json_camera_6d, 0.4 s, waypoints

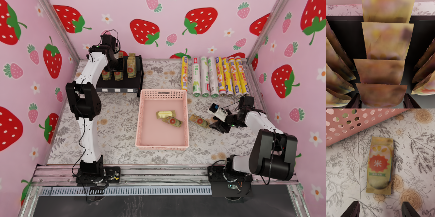R 259 71 920, -55 13 83, 50 -74 45, 53. L -257 -225 1009, 1 6 100, 100 4 -1, 52. Camera 889, -1 -51 -86
{"right": {"position": [0.259, 0.071, 0.920], "rotation": [-0.672, -0.656, -0.345, 0.498, -0.744, 0.445], "gripper": 0.053}, "left": {"position": [-0.257, -0.225, 1.009], "rotation": [0.038, -0.997, 0.062, 0.999, 0.038, -0.012], "gripper": 0.052}}

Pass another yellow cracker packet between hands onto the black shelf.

{"right": {"position": [0.221, 0.081, 0.967], "rotation": [-0.635, -0.701, -0.324, 0.570, -0.709, 0.416], "gripper": 0.053}, "left": {"position": [-0.257, -0.225, 1.009], "rotation": [0.038, -0.997, 0.061, 0.999, 0.037, -0.013], "gripper": 0.052}}
